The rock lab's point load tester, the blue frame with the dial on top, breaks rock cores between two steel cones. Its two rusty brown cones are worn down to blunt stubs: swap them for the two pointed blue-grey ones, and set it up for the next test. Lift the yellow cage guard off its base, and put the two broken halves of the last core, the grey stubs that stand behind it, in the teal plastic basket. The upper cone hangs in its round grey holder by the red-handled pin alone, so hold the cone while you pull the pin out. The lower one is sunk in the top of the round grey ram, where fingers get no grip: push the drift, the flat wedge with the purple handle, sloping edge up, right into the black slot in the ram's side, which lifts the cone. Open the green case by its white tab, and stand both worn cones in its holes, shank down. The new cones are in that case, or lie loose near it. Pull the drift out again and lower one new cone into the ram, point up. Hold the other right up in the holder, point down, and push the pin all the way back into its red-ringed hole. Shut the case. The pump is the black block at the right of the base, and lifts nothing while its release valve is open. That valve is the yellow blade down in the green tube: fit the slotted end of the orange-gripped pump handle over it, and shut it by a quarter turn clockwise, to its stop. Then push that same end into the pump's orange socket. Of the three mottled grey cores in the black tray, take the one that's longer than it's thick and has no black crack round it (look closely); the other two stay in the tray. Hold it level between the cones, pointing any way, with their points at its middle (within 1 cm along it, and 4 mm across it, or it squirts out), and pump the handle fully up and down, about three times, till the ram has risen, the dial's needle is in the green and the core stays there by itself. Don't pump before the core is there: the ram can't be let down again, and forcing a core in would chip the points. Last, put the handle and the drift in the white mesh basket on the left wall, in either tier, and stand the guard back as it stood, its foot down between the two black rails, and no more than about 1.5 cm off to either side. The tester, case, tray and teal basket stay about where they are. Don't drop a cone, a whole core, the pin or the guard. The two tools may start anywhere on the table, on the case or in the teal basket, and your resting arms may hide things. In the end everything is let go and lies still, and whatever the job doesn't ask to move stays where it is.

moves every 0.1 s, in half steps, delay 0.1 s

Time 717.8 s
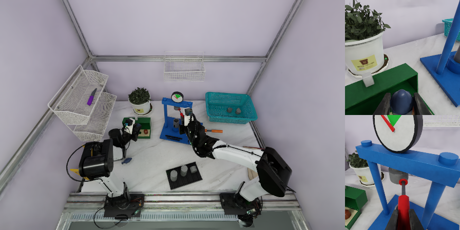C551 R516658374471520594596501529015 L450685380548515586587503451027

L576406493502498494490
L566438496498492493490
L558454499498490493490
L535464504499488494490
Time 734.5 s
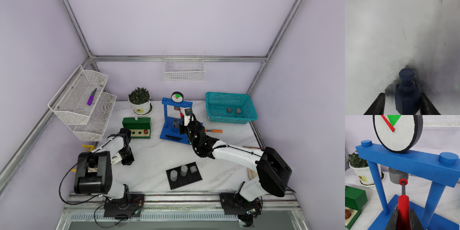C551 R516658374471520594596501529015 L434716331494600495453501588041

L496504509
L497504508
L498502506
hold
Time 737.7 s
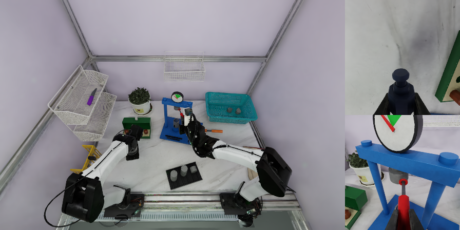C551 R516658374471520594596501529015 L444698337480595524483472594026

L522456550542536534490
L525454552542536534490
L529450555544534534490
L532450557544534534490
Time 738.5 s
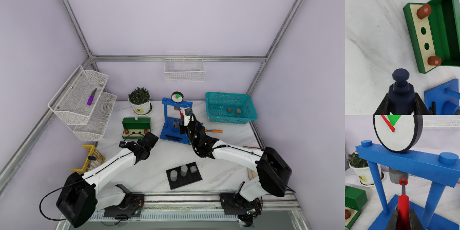C551 R516658374471520594596501529015 L455693345472577558529450581026

L546466565539536538490
L549462565542536537490
L551456565543538536490
L554440564550538531490
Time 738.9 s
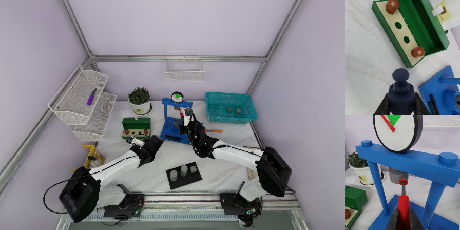C551 R516658374471520594596501529015 L461693351473565571553449567026

L557432567552538527490
L560430566552538527490
L561428565552536525490
L561424565553536523490
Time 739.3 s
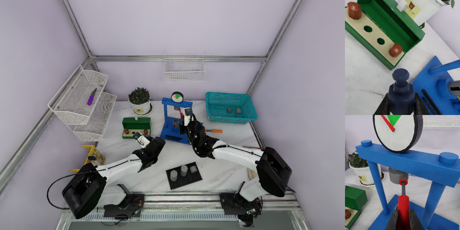C551 R516658374471520594596501529015 L468692357482551584573450546026

L561420565554536521490
L564420561554538521490
L568416560554542519490
L569414558553544516490
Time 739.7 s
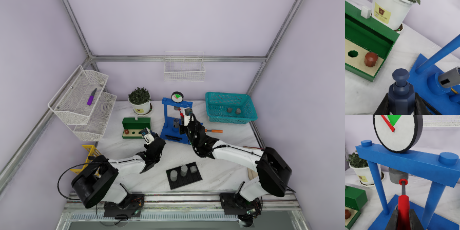C551 R516658374471520594596501529015 L475691364492538592588458524026

L565410557555544514490
L564408554555544514490
L565408550556546515490
L565406547557546514490
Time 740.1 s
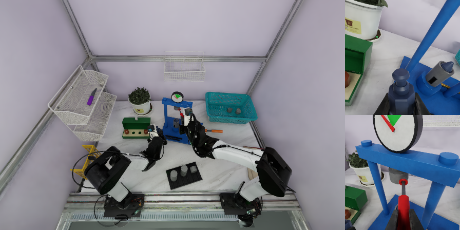C551 R516658374471520594596501529015 L482690371508526596595468501026

L566402546559546512490
L568394547561548512490
L569384548564548511490
L566382546564550511490
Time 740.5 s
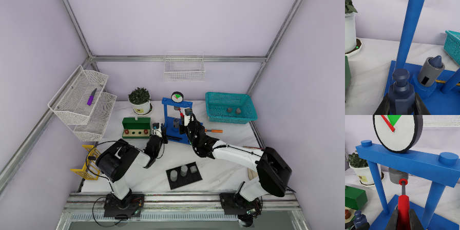C551 R516658374471520594596501529015 L488690377525519595596482478026

L562386540563550513490
L560394541557540508490
L558402542550532503490
L557410541542522497490
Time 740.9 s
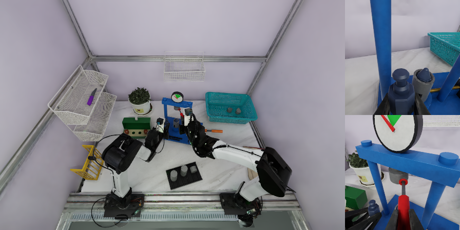C551 R516658374471520594596501529015 L495687385542509590591494458026

L549414538538514494490
L538420532533508493490
L527426521529506492490
L525432517526506492490
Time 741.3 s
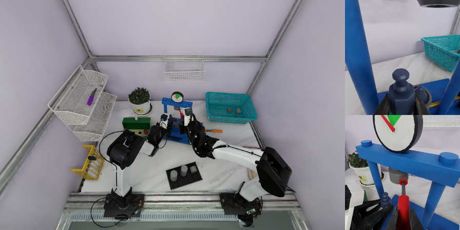C551 R516658374471520594596501529015 L500684390548504588588498452026

L522436517524506491490
L525436519524504491490
L524438518524504491490
L524436518524504491490
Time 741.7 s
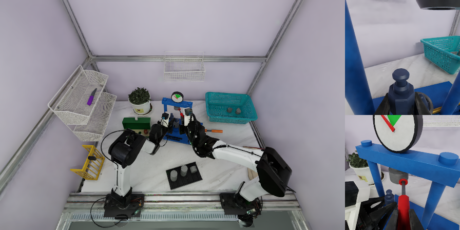C551 R516658374471520594596501529015 L502683393548504587588498452026

L521436519524504491490
L519436515524504491490
L518436509523504493490
L516436505523504493490
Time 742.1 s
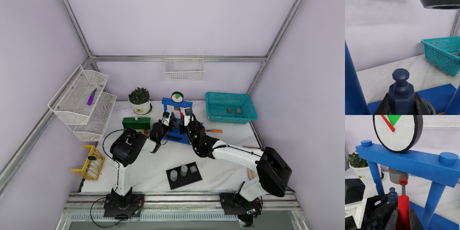C551 R516658374471520594596501529015 L503683395548504587588498452026

L515436504524504491490
L515434504526504492490
L515432504527504491490
L512434504524502491490
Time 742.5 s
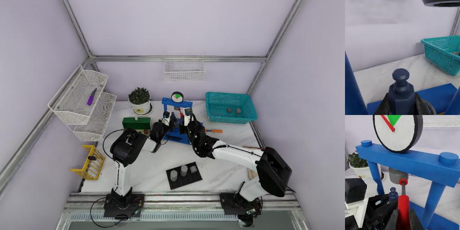C551 R516658374471520594596501529015 L504683395549504587587498451026

L507444500522502491490
L504458498516502492490
L502468497512502494490
L502478497508500496490
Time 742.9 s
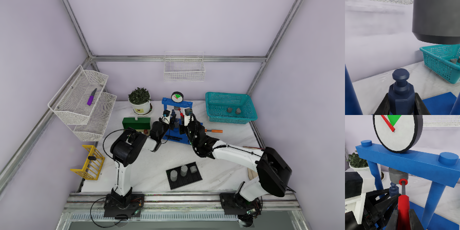C551 R516658374471520594596501529015 L504678396549496587587500451026

L501486498
L501494498
hold
hold
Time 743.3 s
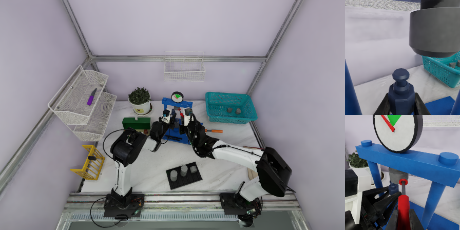C551 R516658374471520594596501529015 L504676396550493587587500450026

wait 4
L509500494499510502490
L518500486496518502490
L517500488496518502490
L518498486496518502490
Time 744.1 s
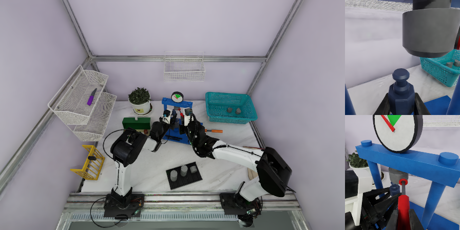C551 R516658374471520594596501529015 L506676395553493585585500447026

L515492487495518504490
L517488485495518504490
L511484489496516502490
L507470490496510502490
